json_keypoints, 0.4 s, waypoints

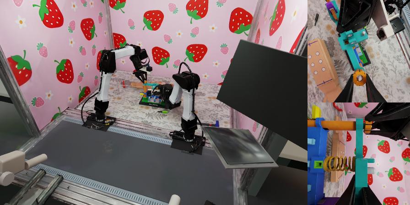R 307 -26 158, 85 53 0, 0 0 100, 14. L 310 97 184, -16 -44 -88, -93 36 -1, 26. Camera -871 -350 872, 78 25 -58, 30 -95 0
{"right": {"points": [204.8, -89.8, 157.9, 306.7, -26.4, 140.8, 306.6, -26.3, 174.8]}, "left": {"points": [329.4, 149.2, 289.9, 288.8, 104.8, 183.6, 331.9, 88.4, 184.0]}}

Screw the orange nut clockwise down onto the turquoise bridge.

{"right": {"points": [204.6, -89.5, 157.9, 306.7, -26.5, 147.6, 306.7, -26.4, 168.1]}, "left": {"points": [329.6, 146.4, 297.0, 278.3, 105.9, 190.6, 343.0, 81.7, 191.0]}}
